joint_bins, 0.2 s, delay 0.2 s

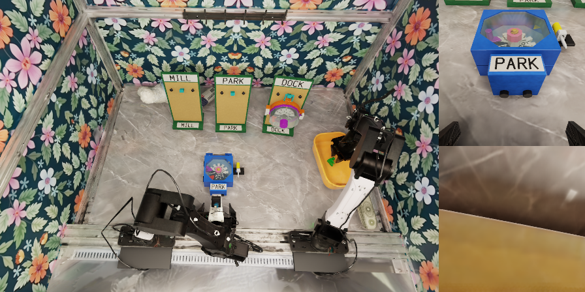R joints -22 119 82 -55 -2 47, 344 -438 17, -4 6 -100, -94 -35 2, 30. L joints -100 108 47 -47 -61 -111, 108 58 52, 89 1 -45, 1 -100 0, 92. Camera -187 37 990, 51 2 -86, 3 -100 0

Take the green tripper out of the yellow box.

128 128 128 128 128 128 82 127 129 129 126 129 126 255
